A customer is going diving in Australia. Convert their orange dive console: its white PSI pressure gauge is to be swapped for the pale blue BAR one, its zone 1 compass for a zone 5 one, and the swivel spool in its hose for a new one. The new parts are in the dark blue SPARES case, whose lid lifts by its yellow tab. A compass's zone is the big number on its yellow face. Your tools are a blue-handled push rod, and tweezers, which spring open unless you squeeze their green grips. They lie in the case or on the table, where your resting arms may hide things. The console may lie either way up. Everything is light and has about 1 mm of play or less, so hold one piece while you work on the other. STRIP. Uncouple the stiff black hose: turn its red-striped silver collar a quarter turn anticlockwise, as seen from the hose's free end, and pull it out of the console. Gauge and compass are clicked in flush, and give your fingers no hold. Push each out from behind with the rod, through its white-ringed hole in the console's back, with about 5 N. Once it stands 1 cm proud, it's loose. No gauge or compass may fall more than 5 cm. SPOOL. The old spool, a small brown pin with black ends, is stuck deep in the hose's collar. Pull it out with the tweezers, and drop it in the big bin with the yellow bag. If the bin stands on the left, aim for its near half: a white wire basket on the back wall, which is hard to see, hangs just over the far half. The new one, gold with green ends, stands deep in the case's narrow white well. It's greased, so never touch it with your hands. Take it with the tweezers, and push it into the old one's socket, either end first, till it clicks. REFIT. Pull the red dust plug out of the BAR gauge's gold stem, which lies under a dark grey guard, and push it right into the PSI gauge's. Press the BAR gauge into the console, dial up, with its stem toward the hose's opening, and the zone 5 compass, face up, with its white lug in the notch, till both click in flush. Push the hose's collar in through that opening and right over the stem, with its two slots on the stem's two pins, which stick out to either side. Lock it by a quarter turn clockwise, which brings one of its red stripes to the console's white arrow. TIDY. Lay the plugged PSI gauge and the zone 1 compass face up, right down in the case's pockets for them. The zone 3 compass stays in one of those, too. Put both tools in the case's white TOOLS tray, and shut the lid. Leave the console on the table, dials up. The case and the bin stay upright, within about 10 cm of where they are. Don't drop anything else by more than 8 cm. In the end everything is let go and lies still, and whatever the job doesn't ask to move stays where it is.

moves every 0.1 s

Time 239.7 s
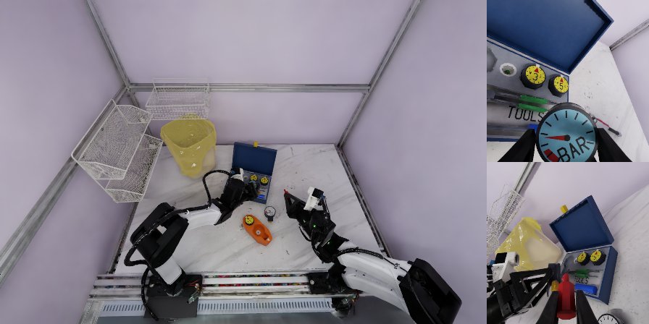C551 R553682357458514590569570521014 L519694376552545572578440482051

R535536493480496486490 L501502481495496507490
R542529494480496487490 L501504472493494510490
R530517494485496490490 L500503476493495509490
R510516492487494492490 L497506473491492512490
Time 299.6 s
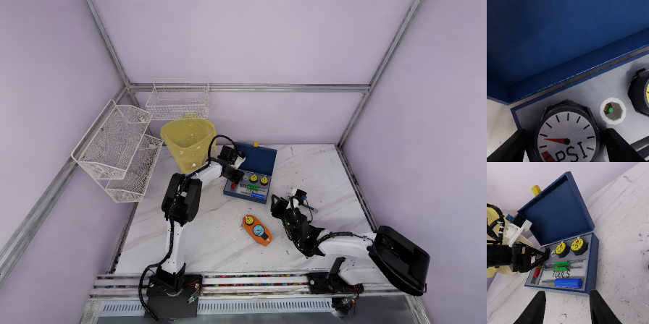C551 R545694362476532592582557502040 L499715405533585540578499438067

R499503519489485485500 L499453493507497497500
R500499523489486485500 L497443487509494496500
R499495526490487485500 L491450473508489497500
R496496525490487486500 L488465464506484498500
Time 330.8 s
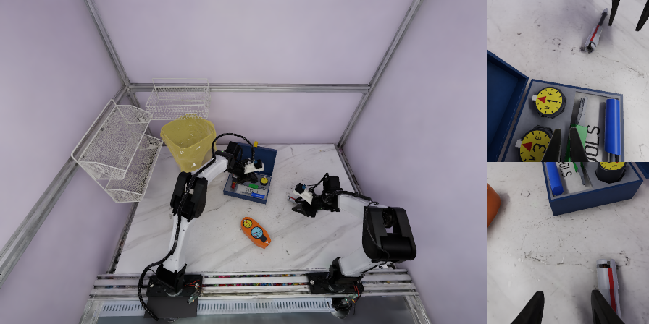C551 R568713362433569528544507589043 L525704391577564495491503400004

R522480525512498508500 L493506485497515496500
R522480525512499507500 L493507485496513496500
R512478520511498506500 L493507483495510497500
R506483517512498505500 L496505486494507497500
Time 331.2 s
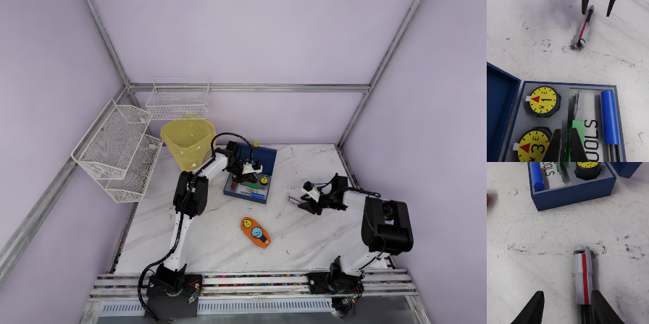C551 R575714366431565531545506589043 L524705390577563488480505402004

R502487514512498504500 L497504487494505498500
R502490514512499504500 L498502490494503498500
R502492512512499504500 L497503490494502498500
R503492512511499504500 L498503491494501498500
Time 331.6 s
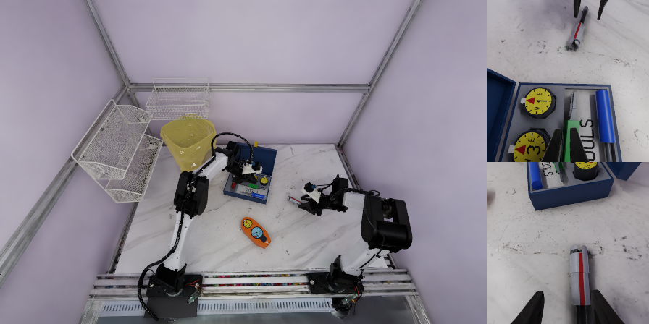C551 R576716367429562533545503589043 L523705389577562485477505403004

R503492512511499503500 L498504493495501498500
R503491513511500503500 L498504494496501499500
R502490512511500503500 L498505495497500499500
R501488512510500503500 L499504497
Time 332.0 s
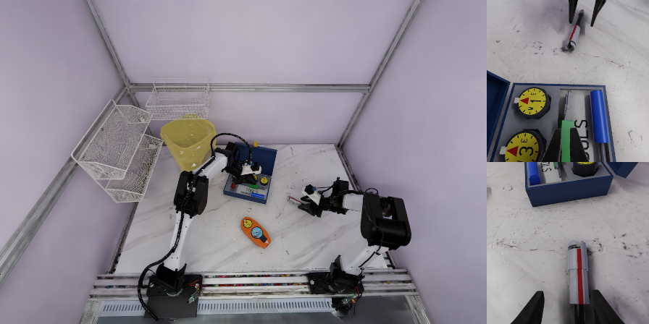C551 R577718367428560536545501589043 L523706387578560482477501403004

R501485511509500503500 L500502498
R501484511508500502500 L501498502
R501484510507500502500 L501497502
R500484509506500502500 L501497502
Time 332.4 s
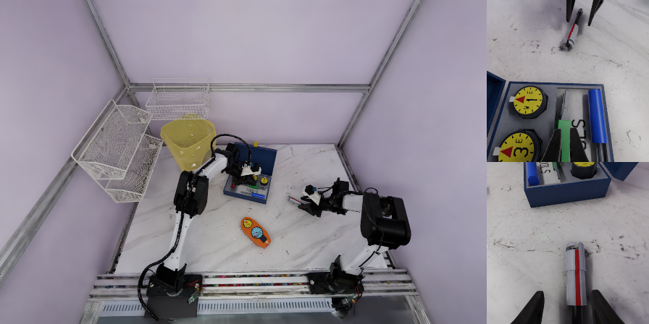C551 R577718368428558537545499589043 L523707387578560482477501403004

R500485508506500502500 L500497501
R500487508505500501500 L500497501
R501489507504500501500 L500497500
R501492505 L500497501
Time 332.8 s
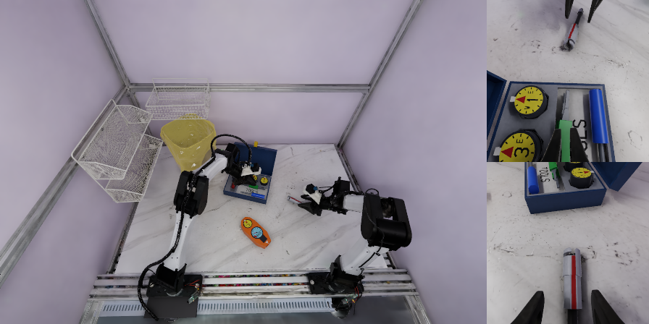C551 R576716369427556539545496589043 L523707387578560482477501403004

R501495504 L500497501
R501497503 L500497500
R500498502 L500497500
R500500501 L500497500
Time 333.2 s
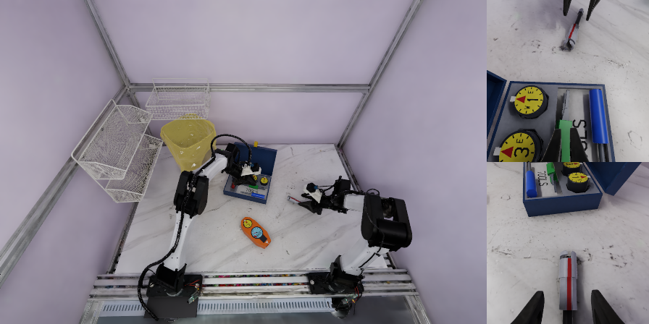C551 R577714370427555540545495589043 L523707387578560482477501403004

L500497500
L500497500
L500497500
R500507500498500499500 L503501505
R500513500496500499500 L506504509
R501519500495501498500 L509507514501500499496
R501525500493501498500 L511514516
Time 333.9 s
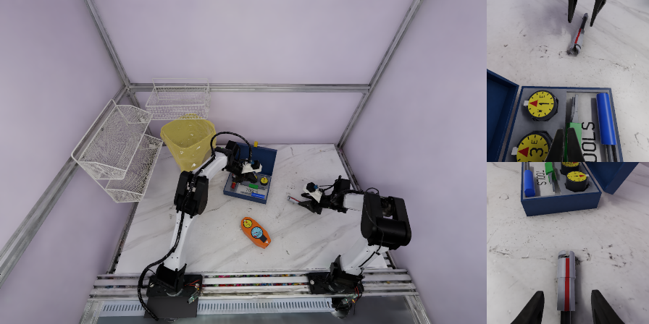C551 R577716370427555539545496589043 L524704390579559485478505403000

R502528499493502497500 L509525509497501501500
R502529500493502496500 L506529502495501502500
R502523501495502496500 L503527498495501502500
R502518500496501496500 L502523498496501502500
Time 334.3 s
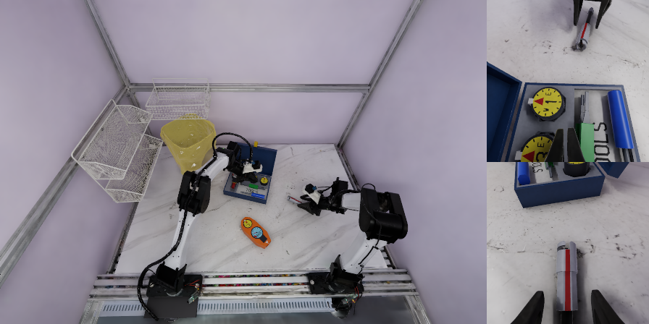C551 R577720371427557537546501589043 L525708392579560484478504403000

R502513500497501496500 L503520498497501502500
R501512499497501497500 L503520498497501502500
R501512499497500497500 L502519495497501502500
R501512499497500497500 L500518492497500502500
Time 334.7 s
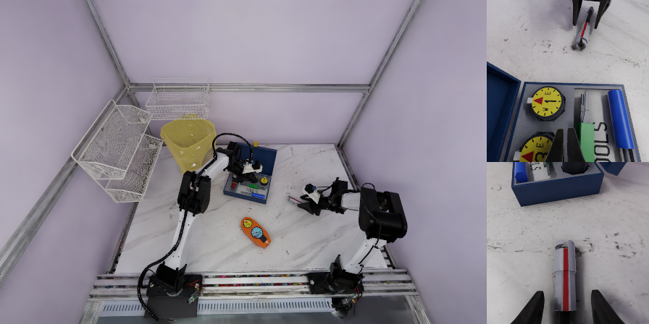C551 R577721371428558537547501589043 L525709392579560484478503403000

R501510498498500497500 L499518488497500502500
R501507498 L499512487
R500504499 L500500490
R500502498 L501490493504501499500
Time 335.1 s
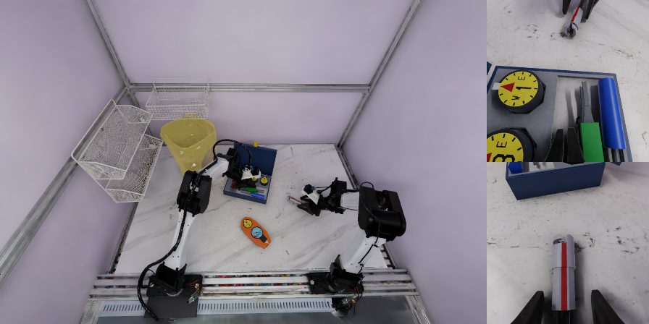C551 R578723371429560537547501588043 L523716387577560481478497402000

R499502498 L503488497505501499500
R499501498 L504492499504501499500
R499501498 L503491499503501499500
R500501498 L502489498503501499500
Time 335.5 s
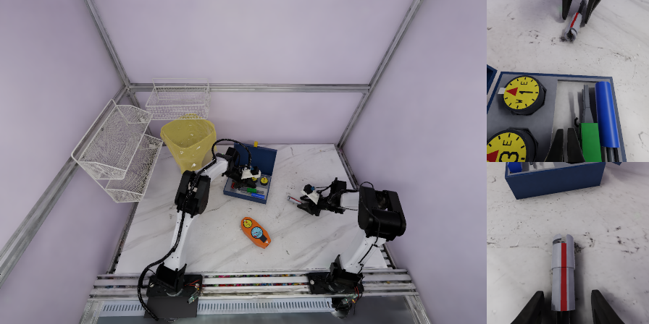C551 R578723371429560537547501588043 L523713387578560482478499402000

R499501498 L502488498503501499500
R499501498 L502485498503501498500
R500501498 L501485499503501498500
R500501498 L501487498503501498500
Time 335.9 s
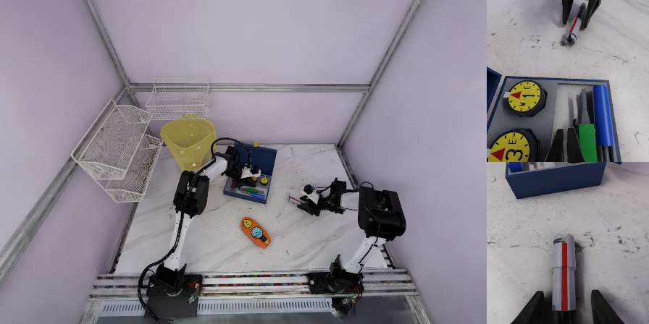C551 R578723371429560537547501588043 L523711387578560483478501402000

L502489497502501498500
L502491495501502497500
L502492495499503496500
L502493493498503496529
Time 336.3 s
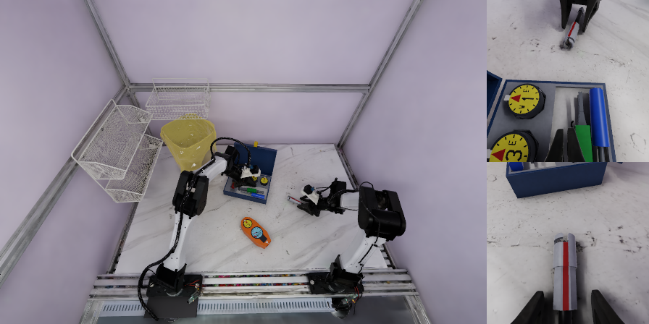C551 R578724371429560537547501589043 L523709386579558483478501403004

L501494492497504496529
L501495494498503497519
L501496496499502497500
L501497499
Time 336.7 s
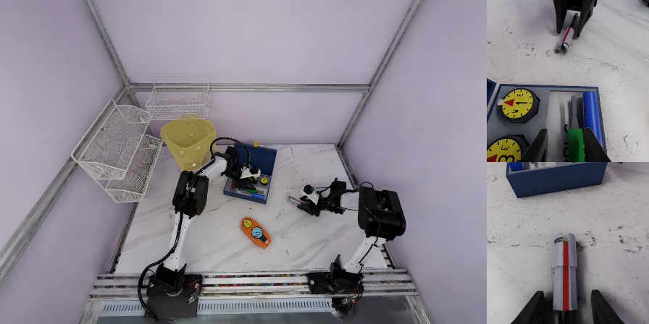C551 R578724371429560537546501589043 L523708384580556480476500403028

L501498500
hold
hold
hold
